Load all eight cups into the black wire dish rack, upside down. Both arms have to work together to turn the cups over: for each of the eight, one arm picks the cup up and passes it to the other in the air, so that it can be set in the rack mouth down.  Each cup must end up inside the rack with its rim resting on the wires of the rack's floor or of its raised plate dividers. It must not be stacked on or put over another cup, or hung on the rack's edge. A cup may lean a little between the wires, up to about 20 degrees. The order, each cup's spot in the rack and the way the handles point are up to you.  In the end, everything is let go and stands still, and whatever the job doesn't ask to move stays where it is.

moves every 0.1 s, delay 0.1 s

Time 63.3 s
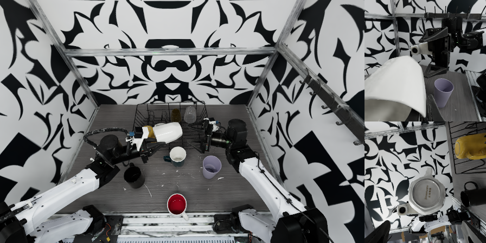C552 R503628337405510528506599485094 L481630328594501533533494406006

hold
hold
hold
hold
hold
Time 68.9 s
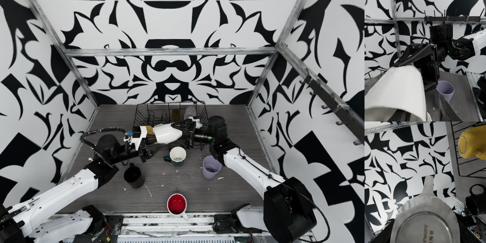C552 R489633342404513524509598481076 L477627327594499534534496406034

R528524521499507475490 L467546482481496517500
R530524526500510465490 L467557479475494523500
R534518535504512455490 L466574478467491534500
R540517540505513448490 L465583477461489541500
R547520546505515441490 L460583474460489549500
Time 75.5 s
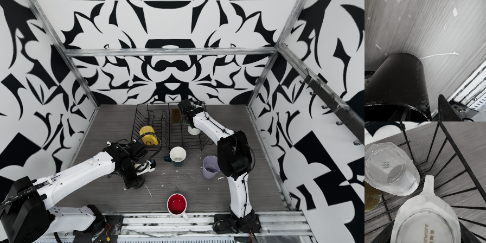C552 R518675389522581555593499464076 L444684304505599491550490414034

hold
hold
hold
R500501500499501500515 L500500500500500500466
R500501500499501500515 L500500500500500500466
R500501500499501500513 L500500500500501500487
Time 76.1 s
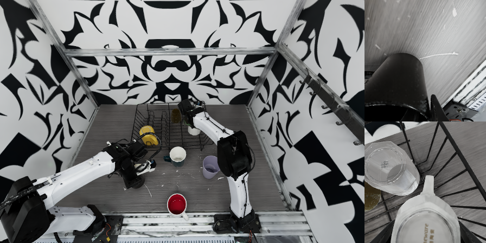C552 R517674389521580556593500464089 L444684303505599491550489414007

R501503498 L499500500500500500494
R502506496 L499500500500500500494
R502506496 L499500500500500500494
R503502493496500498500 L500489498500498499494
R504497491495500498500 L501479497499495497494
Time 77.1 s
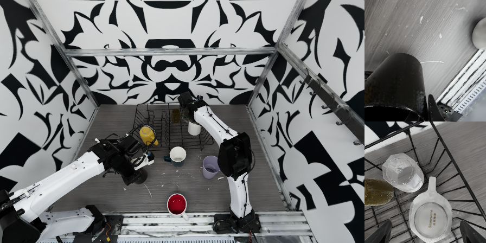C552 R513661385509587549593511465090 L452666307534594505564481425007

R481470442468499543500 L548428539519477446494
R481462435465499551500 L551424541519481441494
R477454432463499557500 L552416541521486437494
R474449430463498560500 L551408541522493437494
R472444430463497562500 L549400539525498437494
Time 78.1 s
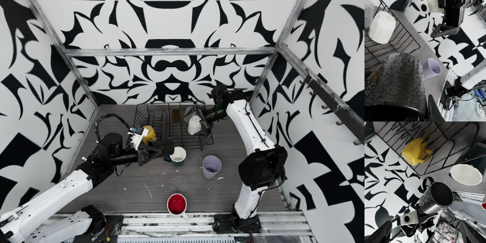C552 R503632348415553493543559432090 L478642327592524531539433437007

R492474475485500527500 L516431512524507473494
R496480486492500519500 L507437504523505479494
R499485492495500514500 L501442500522503484494
R500488497497500510500 L498447498521502487494
R501491497497500508500 L497453499519501489494
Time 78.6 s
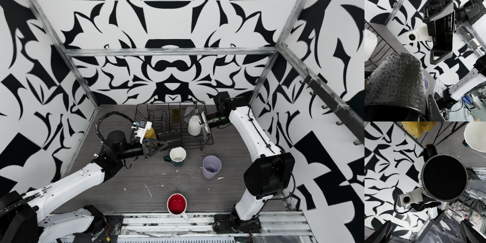C552 R501627343408537490532559426090 L483636330596508526524431432007

R501493497497500507500 L497456500518500490494
R502493496497499507500 L497458500518499490494
R501494497498499506500 L497460500517499491494
R500495497498499505500 L498463499515499492494
R500498497499499503500 L498468499513500493494
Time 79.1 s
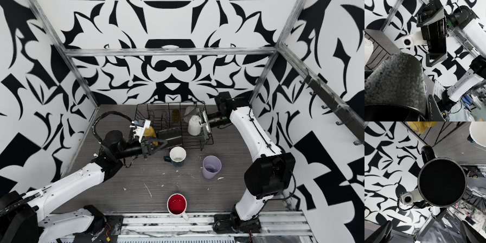C552 R501626343406531489528559425090 L482632331596503527522434428007

R500499498 L499472499511500494494
L499478500509500496494
L499486500506499497494
L500494500503499499494
hold
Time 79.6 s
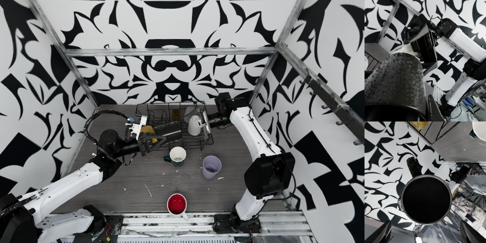C552 R501625342405530488528560425090 L482624330596494526518441421007

L500504501
L501505501
L501505501
L501505501
L500505501
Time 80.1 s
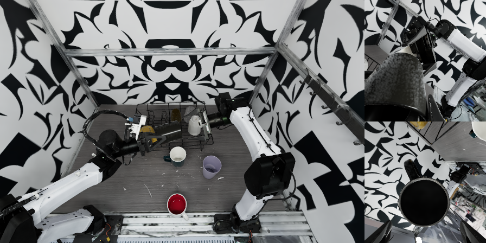C552 R501625342405530488528559425090 L482624330596494526518442421007

L500504501
L500504501
L500504501
L500504501
L500503501
L500502501
L500502501
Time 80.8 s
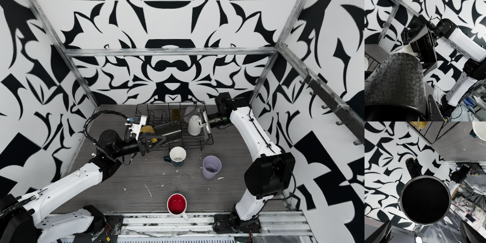C552 R501625342405530488528560425090 L482624330596495527519441422007

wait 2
R495500498501500500505
R491499495501500500505
R486499492
R483500491501499500500
R481502492
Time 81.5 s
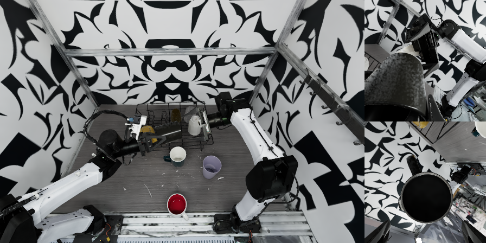C552 R499624340405530489527561425094 L482624330596495527519441422007

R481504495
R481507497
R480507497
R480508499
R481509502
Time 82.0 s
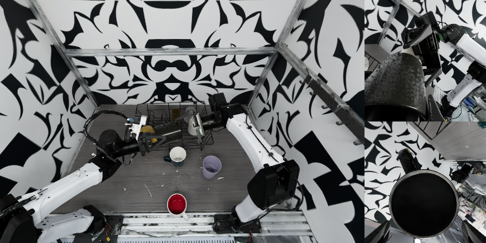C552 R493625338405530488528560425094 L482624330596495527519441422007

R484510505
R487511505
R488511505
R491509503
R492510504
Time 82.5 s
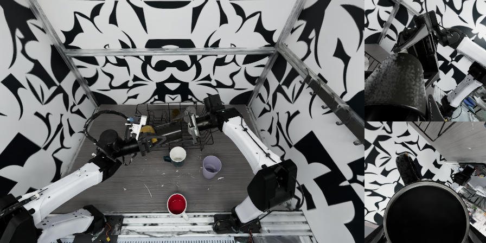C552 R489627340405530489528560425094 L482624331596495527519441422007

R492512504
R491515505
R491516504
R492515504
R493515503
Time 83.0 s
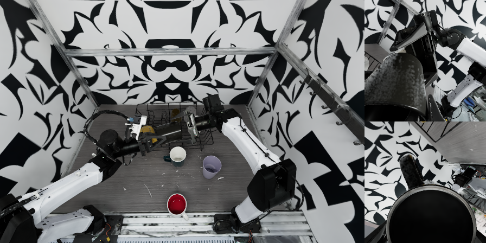C552 R488627340405529490527562426094 L482624331596495527519441422007

R493515503
R494515503
R494515502
R495513502
R497508501
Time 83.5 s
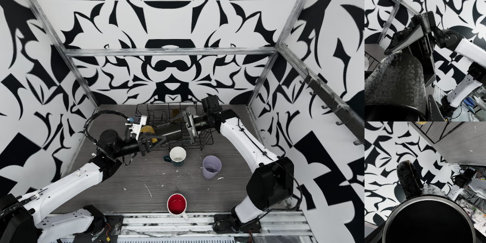C552 R487630341405530489528560425094 L482624331596495527519441422007

R499502501
hold
hold
hold
R500499500500500500463
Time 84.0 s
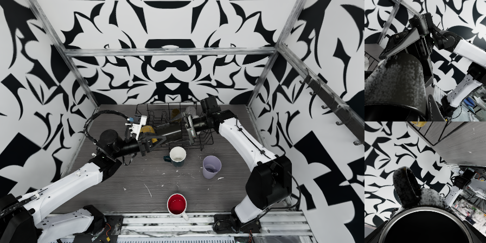C552 R487631341405530489528561426094 L482625331596495527519441422007

R500499500500500500463
R500499500500500500477
R500500500500500500477
R500499500500500500477
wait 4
L500500499500501500528
L500500499500501500528
L500501499499501500521
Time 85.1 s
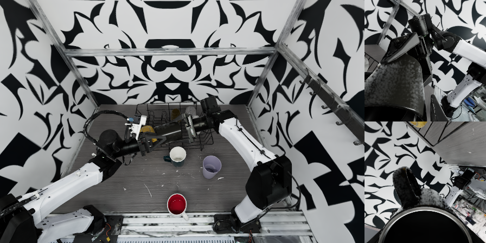C552 R487632342406531489528559425082 L482623330596493526518442420033

R500496498 L501505500497500501500
R500496498 L501505500497500501500
R500496498 L500505501497500501500
R506497497 L495506498497501501500
R511498496500497502490 L491506494497502502500
R520501502504498499490 L483509492492501502500
R527501509507499497490 L476511490488501503500
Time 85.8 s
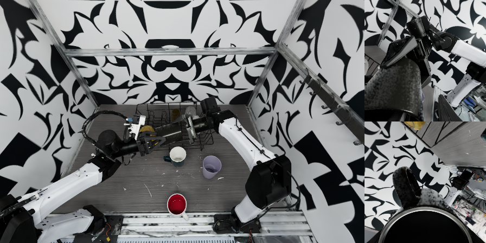C552 R488633341406533488530559425082 L480624330596494527518441421034

R529504518515502491490 L474512492478499503500
R527508522521503486490 L476515496469498504500
R524513520528501479490 L483520499457498505500
R523516521533499473490 L488520503448497506500
R526520525537495466490 L489514503441496506500
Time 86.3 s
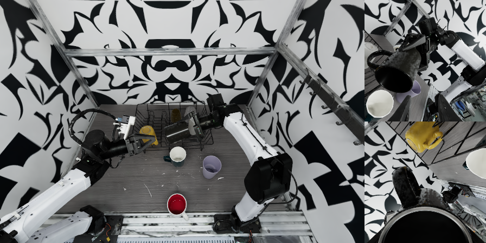C552 R498637348414551500541568440082 L471624330595504532523422442034

R529522527539493461490 L488512502436495506500
R530521529539488456490 L486514501430494506500
R530522529538484452490 L486519500426494506500
R529520530534481451490 L486520497425494506500
R531519530532480450490 L486517494426494505500
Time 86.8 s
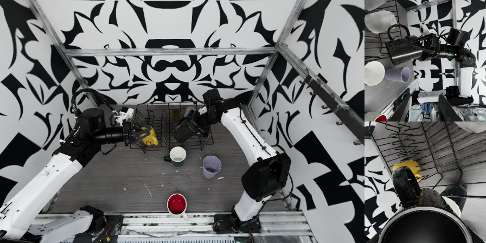C552 R506646356447583519580556478082 L466619337591530530530405506034

R529515529527480452490 L487513492430495504500
R528512528523481455490 L487509490434495503500
R521509528520484463490 L489507489442495502500
R517509527517487470490 L491505488448496502500
R514510520512492479490 L493504487460497501500
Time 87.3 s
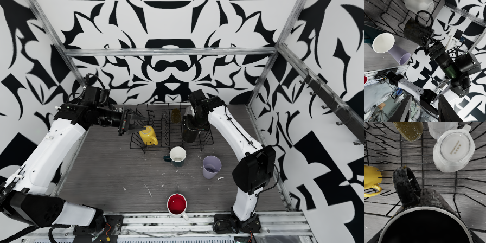C552 R511655362484594529598513512082 L462619343587548513530428563034

R511513514509496486490 L495503489469498500500
R509509511507499491490 L497504486477499499500
R508504509506500494490 L499503486483500498500
R505495511507501496490 L500503486486501498500
R504493511507501497490 L500502488488501498500
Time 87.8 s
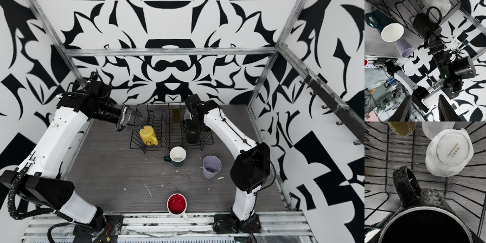C552 R513660363492595531598503517082 L461619343586551507530440574034

R504494510506502498490 L500502489489501498500
R504494509506502498490 L500502490489500498500
R504494508505502498490 L500502492491500498500
R503495506504501499490 L500502494493500499500
R502496503 L500502496495500499500
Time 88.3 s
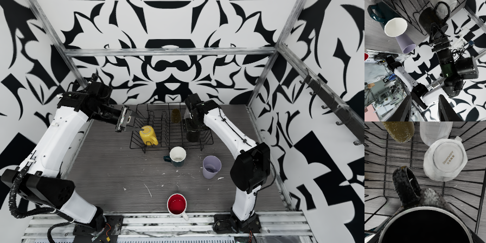C552 R514659366494594535599500517082 L461619341587550502529446579034

R501497501 L500501498497500500500
R501498500
R501498499
R501498498
R501497499
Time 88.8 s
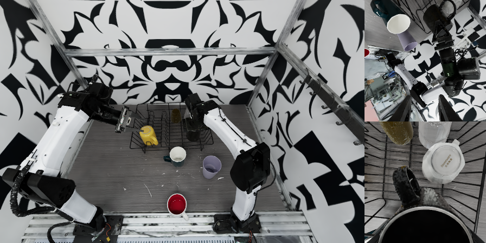C552 R514659366494593535599500516082 L461619340587550501529447580034

R501497499
R500496499
R500496499
R500497499
R500498499
R500499500
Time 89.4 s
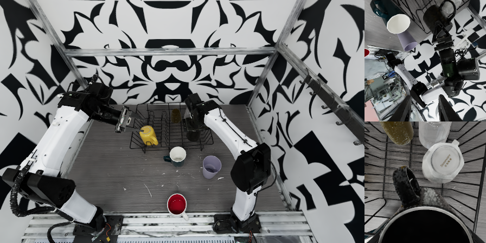C552 R514659366494593536599500517082 L461619340587550501529447580034

hold
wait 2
R500509500
R501516501500499499490
R501523501
R500524502
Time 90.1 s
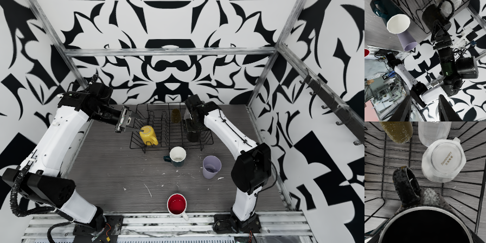C552 R514663365495594534599499517082 L461619340587550501529447580034

R499522505
R498520506504499501490
R498511507504499502490
R497509506504499502490
R497507507504500502490
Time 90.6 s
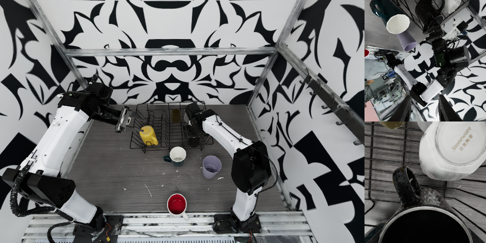C552 R514672364495594534598499518082 L461619340587550501529447580034

R498509505503500501490
R499507504
R499507504
R499507504
R499511503
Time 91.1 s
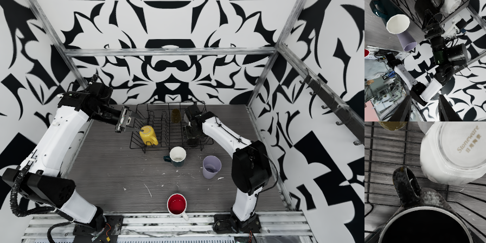C552 R514674365494593536598499518082 L461619340587550501529447580034

R500512502
R499512502
R499509503
R499506503
R500505503
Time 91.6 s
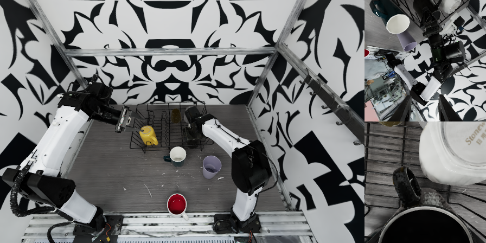C552 R514677365494593536598499518082 L461619340587550501529447580034

R500505502
R500505502
R500504502
R500505501
R500505501
